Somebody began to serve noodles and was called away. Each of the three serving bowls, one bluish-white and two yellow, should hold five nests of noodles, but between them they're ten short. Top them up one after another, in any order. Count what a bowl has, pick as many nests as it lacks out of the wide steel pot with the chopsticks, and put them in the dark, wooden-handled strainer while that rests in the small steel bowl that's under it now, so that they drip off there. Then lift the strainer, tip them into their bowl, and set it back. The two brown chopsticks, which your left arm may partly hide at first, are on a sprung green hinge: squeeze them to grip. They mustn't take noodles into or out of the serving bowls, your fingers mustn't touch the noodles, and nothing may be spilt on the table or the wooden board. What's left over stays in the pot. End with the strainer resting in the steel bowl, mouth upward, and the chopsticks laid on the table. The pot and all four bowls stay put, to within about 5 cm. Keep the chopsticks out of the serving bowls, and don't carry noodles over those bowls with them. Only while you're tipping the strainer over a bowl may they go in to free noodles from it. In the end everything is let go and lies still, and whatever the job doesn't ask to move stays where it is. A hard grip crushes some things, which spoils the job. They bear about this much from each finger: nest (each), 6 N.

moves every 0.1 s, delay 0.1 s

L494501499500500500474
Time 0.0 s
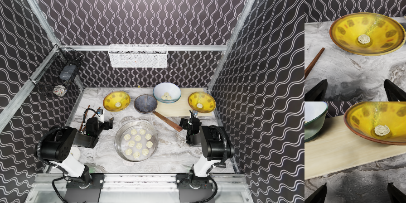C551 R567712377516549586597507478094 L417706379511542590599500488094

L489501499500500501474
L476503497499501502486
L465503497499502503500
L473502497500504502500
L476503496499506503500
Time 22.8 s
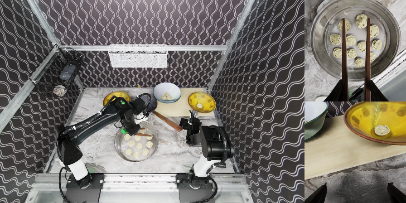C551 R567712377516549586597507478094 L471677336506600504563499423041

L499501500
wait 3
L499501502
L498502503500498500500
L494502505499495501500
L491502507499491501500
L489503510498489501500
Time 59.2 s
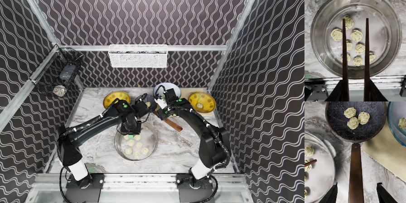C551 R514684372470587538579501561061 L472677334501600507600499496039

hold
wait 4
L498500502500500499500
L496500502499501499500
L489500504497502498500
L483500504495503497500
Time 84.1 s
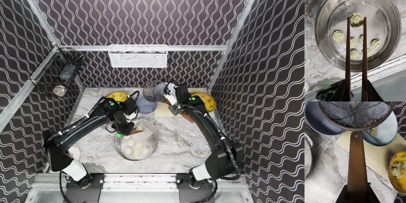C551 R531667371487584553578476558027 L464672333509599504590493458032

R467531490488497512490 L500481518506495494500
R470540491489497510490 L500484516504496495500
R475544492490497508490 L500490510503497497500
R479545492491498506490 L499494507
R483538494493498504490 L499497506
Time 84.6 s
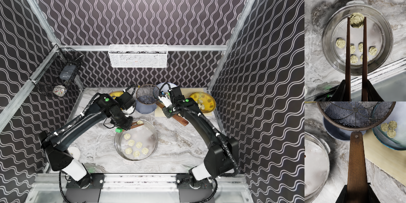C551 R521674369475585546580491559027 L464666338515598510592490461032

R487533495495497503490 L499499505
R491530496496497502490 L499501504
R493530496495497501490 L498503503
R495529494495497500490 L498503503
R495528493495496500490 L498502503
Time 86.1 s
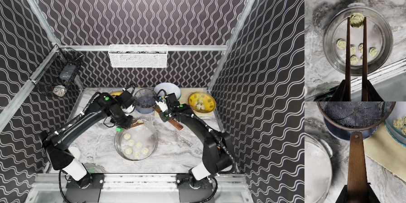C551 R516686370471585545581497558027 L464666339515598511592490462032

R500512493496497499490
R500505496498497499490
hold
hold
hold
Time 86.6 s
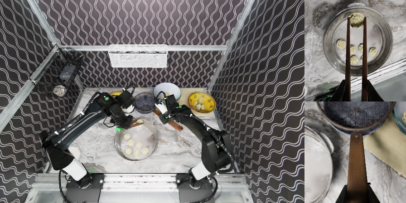C551 R516690368471587540579498561027 L464666339515598511592490462032

hold
hold
hold
hold
hold
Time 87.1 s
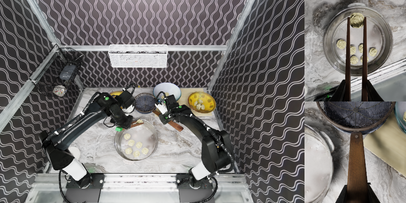C551 R516690368471587540579498562027 L464666339515598511592490462032

hold
R500498501
R500498502
R500500502
R500501502
R499506502
R499510501
R499514501 L499499505502500498500
R500518501 L499497511505501497500
R500516502 L500495525509502495500
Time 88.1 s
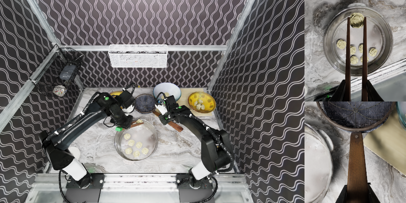C551 R516692368471587539579498562027 L464666339515598511592490463032

R500513501 L502494537513504493500
R500510500 L503495531511504494500
R500509498 L508497535510504495500
R501508498 L513500538508503496500
R501508498 L516501545508502497500
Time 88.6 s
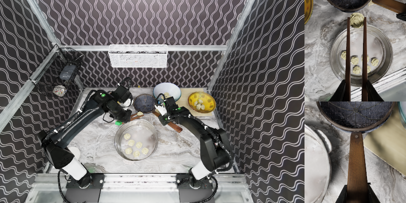C551 R515694368471587540579498561027 L463664350520596520592489461032

R501507498 L517504549507501497500
R501507498 L518506548506501497500
R501506498 L517506547506500498500
R501505498500500500535 L517514543504500499500
R501503498499500500535 L517521539502500500500
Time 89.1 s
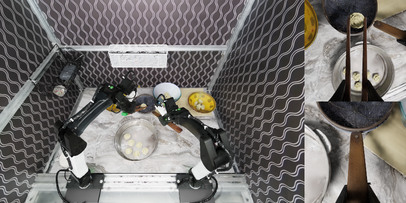C551 R515696368471586541579498561030 L469667367522594525592489463032

R501502498499500500530 L515526536500500501500
R502503496 L514531534499500501500
R502503495 L513533531498500502500
R503503495 L510525522
R503503496 L507517515500501501500
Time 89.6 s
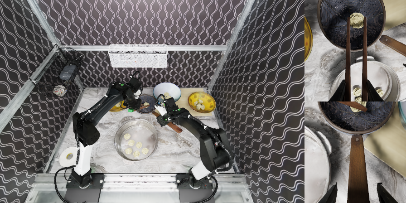C551 R515695369469586542579498562062 L474679380518596522593490465032

R503503496 L504511508500501501500
R502503496 L504504507501501500514
R502502497 L503503506501501500506
R501501498 L501504503
L500505502500501500494
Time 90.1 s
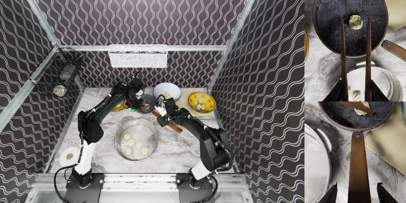C551 R515696368470587540579499562062 L476682382518596521593490465041

L500506502
L500506502
L500506501
L499500496500501500500
L497494491501501500500
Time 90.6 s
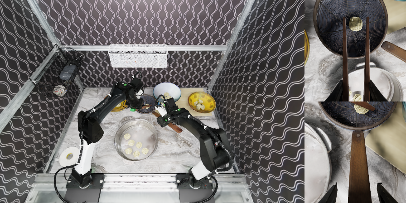C551 R515696368470587540579499562062 L476682383518596522593490464039

L494479484503501498500
L491462478505501496500
L492450478508501495500
L494445475507497493500
L494451470504494492500
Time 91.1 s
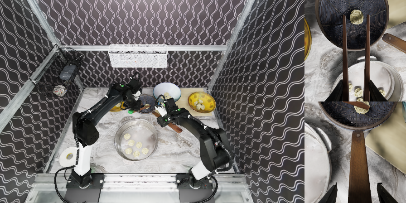C551 R515696368470587540579499562062 L473678378519595523593490464039

L496465467497487492500
L499475465492482491500
L502480467489477490500
L502482468487475489500
L500480469487474489500
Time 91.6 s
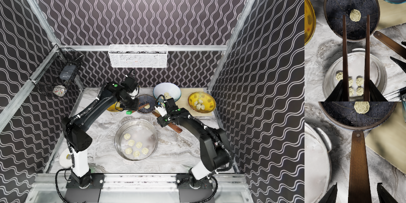C551 R515696368470587540579499562062 L472669370523594523596481479039

L500478469487473488500
L499476470487473488500
L499475471487473488500
L499477472487473488500
L499477473487473488500
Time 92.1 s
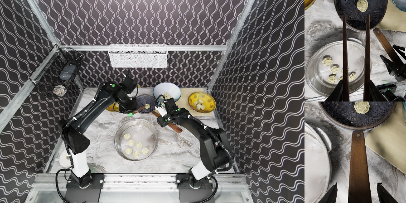C551 R515696368470587540579499562062 L472666363528595516595470513039

L498477474487473488500
L496477474487473488500
L493481472485473490500
L491483470485474491500
L486490463483475493500
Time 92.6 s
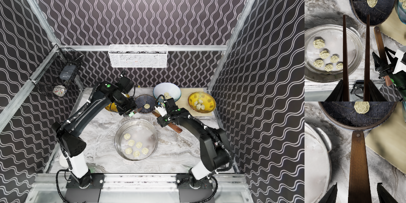C551 R515696368470587540579499562062 L472661358534593513582464545039

L481495458482477495500
L478504455482481499500
L478511457482484502500
L484508468487489502500
L487514472488493504500
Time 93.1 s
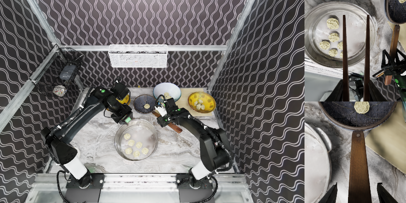C551 R515696368470587540579499562062 L466665346533594502569474568039

L489516474489496505500
L490515475490497504500
L494513481491498504500
L497511487492498503500
L498510489493498503500
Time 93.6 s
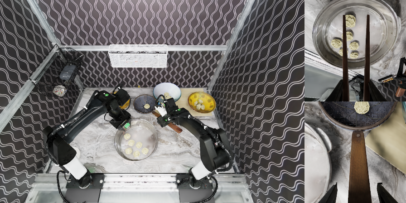C551 R515696368470587540579499562062 L463673341527596492568487573039

L499513491492498504500
L500513493492498504500
L501511494493498503500
L502508494494498503500
L501505494495498502500
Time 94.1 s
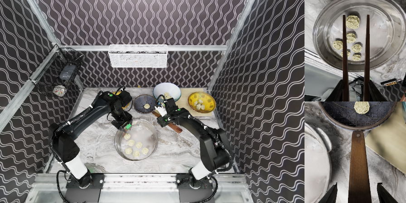C551 R515696368470587540579499562062 L463678341523596487568493573039

L502505494495498502500
L502504495495498502500
L501502494495498502500
L501499494496498501500
L501496493497499501500
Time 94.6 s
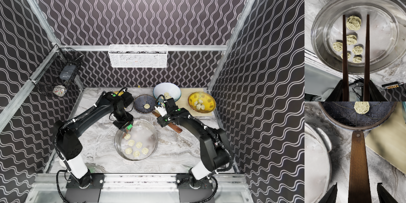C551 R515696368470587540579499562062 L464681341521596484568497573039

L500495494
L500495494
L500495493
L499496492
L498497493
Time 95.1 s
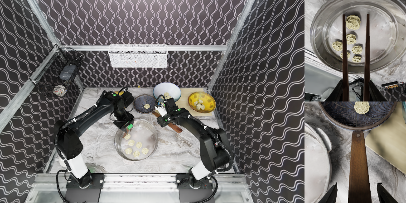C551 R515696368470587540579499562062 L464681341521596484568498574039

L498497495
L499498497
L500498499
hold
hold
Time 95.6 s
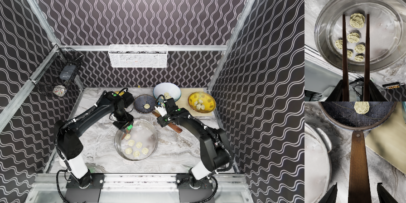C551 R515696368470587540579499562062 L464680340520596481567500574039

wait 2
L504499497
L507499494
L507499494501500499489
L504499497501499499489
L501500500501499499493
hold
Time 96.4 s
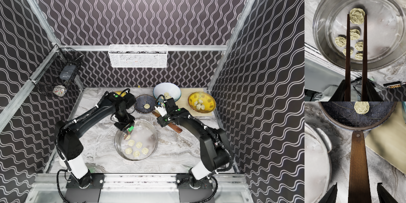C551 R515696368470587540579499562062 L466680338520596481568501574032

hold
hold
R500501501 L498494499503499498506
R500501502499501501500 L496488496505499497500
R500502503498502501500 L493476493508501495500
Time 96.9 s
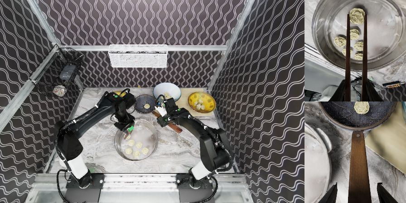C551 R515696368470587540579499562062 L466680338521596482567499574032

R500502503497502501500 L491468491511504493500
R499502503497502501500 L492469493514509494500
R499502503497501501500 L493475496514514495500
R499502503497501501500 L495483501515519498500
R499502503 L496488506515522500500
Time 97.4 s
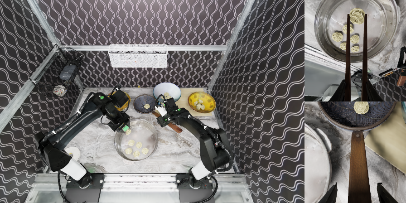C551 R515696368470587540579499561062 L464667335531595495570481569032

R499502503 L497489510517524501500
R499502502 L497487513518525500500
R500502500 L498487517519526501500
R500502499 L499488520519527502500
L499492522519527504500
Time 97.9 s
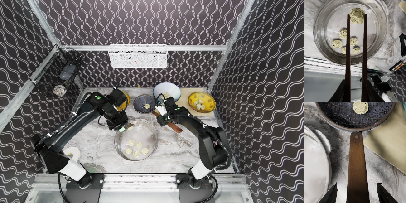C551 R515697369470587538580501560062 L463664336530595501585473545032

L499495525518527505500
L499499528517527506500
L500501532517527507500
L500503536516527507500
L501503539517527507500
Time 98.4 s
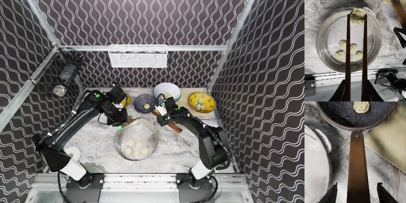C551 R515697368470587538580502560062 L462663341528596507595472513032

L505503548517526507500
L508504554517526507500
L508504548515520506500
L508507548513518506500
L509507549513517506500
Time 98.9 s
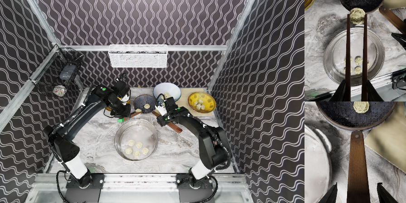C551 R515697368470587538580502560062 L463665354524596513596478484032

L510506552512516505500
L510515552510513506500
L510521550507511506500
L510522544506509505500
L510526539503506504500
